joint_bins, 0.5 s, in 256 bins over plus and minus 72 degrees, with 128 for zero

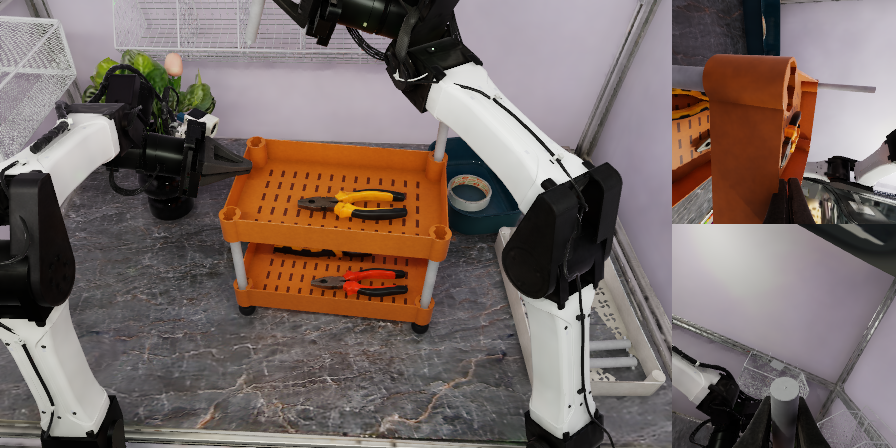R joints 31 114 124 20 -57 0, 367 74 535, -1 96 28, 91 -11 41, 15. L joints -2 100 84 -46 71 -29, 374 134 248, 12 -95 -29, 4 -29 96, 0. Camera -249 -4 768, 69 -1 -72, 0 -100 1

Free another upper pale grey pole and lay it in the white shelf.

128 134 125 122 128 128 0 128 129 129 126 128 130 0
